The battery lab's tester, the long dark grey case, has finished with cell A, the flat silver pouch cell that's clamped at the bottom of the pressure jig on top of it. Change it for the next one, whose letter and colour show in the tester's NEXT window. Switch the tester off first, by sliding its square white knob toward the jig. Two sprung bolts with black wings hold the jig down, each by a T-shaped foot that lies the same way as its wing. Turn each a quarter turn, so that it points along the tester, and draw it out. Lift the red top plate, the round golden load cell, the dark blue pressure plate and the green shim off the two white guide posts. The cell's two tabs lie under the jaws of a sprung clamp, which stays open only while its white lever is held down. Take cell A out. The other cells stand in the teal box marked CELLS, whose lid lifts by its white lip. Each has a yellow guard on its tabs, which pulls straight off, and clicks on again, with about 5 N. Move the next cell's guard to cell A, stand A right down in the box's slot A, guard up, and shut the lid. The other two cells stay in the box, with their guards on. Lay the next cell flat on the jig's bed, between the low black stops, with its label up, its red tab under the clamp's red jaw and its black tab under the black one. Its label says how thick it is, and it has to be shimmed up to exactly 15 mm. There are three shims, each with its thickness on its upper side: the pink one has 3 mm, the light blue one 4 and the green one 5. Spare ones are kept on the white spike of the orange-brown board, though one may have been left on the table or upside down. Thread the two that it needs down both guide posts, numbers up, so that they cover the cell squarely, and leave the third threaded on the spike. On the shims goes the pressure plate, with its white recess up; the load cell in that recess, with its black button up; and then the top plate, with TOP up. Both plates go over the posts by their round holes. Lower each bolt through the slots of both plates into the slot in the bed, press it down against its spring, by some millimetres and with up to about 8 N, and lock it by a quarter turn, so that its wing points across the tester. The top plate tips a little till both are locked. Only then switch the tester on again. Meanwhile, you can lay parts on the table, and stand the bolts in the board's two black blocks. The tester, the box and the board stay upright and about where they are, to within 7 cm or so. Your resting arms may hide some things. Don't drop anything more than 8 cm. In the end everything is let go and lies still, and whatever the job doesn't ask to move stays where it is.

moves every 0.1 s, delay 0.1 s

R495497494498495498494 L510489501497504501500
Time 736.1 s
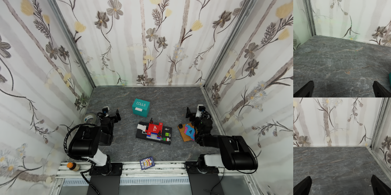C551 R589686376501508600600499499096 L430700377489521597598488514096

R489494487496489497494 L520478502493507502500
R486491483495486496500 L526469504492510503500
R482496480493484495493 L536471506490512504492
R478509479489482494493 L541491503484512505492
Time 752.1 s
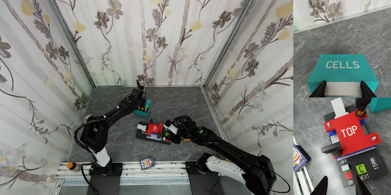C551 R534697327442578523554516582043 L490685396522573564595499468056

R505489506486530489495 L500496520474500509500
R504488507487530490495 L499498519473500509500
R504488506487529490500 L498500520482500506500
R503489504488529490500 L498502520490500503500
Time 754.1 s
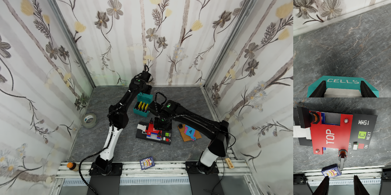C551 R522685331494600502599506486039 L499687419519584550594498467056

R503506499498506496500 L495508499
R505503499499504496500 L494507498498499502500
R506501499500503497500 L494506497497499502500
R506501499500502497500 L494506497497499502500
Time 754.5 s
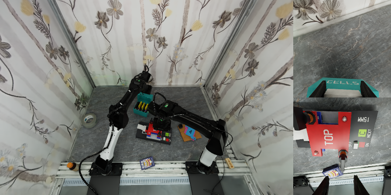C551 R521686330496600499598504481039 L499687420520584551594498467056

R506501499500502496500 L494505496497499503500
R506501499500502496500 L494505496497499503500
R506501500501501497500 L494504497498499502500
R505501501 L494504497498499502500
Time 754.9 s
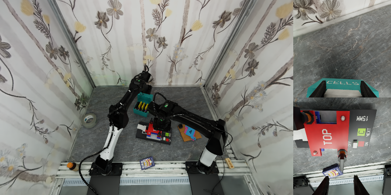C551 R522686330497600498598503480039 L499687420520584551594497467056

R503500501 L495504497498499502500
R503501500 L495504496
R502500500 L495504496
L496504496
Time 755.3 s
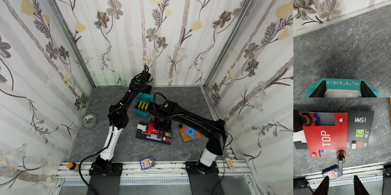C551 R522686331498600500598502480039 L499688421521584551594497467056

L495504496
L495503495498500502500
L495503495498500502500
L495503495498500502500
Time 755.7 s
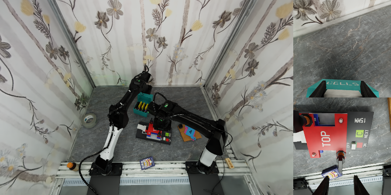C551 R523686331498600500598502480039 L499688421521583551594497466056

L495503495497499502500
L495502494497499502500
L495502494497499502500
R497511499 L495502494497499502522
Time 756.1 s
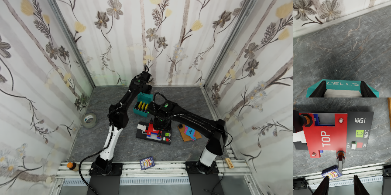C551 R523686331498600500598502480039 L499688421521583551594497466056

R494522500501499499500 L495502495497499502522
R494525501 L501495503502500500513
R493522503 L507489509506500497500
R495520505 L508489510506500497500
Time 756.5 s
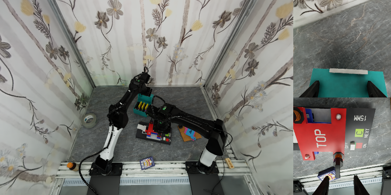C551 R523692329501600499598499481039 L496691417516588544594500467078

R496519504 L507490509506500497500
R496512504 L503478501506502497500
R495505505502501502500 L498466493506505498500
R494500505502501502500 L497462489506506498500
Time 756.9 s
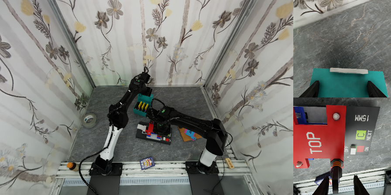C551 R523697329501600499598499481039 L496691417516588545594500466078

R495499504 L488460480503512501500
R496499504 L482459476501518503500
R496499504 L476463472500523505500
R496499504 L474468468501527505500
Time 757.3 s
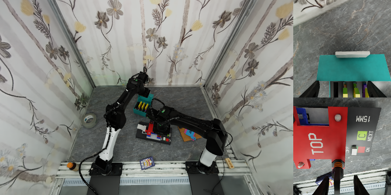C551 R523697329501600499598499481039 L490688412515591540591503459078

R497499503 L485473474502522503500
R497499502501500501461 L488477475503524502500
R498500502501500501461 L488480477504526502500
R498500502500500501483 L492483480504522500500
